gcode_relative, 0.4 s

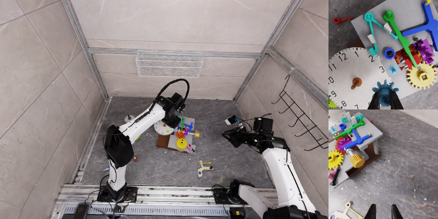R 259 -264 222, 59 45 -67, 61 -79 1, 20. L 329 22 203, 25 -21 -94, -65 -76 -1, 14. Camera -119 83 849, 65 -1 -76, 1 -100 3

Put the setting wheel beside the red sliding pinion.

T1 G91 G1 X0.0 Y0.0 Z0.0 A0.0 B0.0 C0.0 S19.6
T2 G91 G1 X3.5 Y-5.5 Z-11.8 A0.0 B-0.1 C-1.6 S0.0
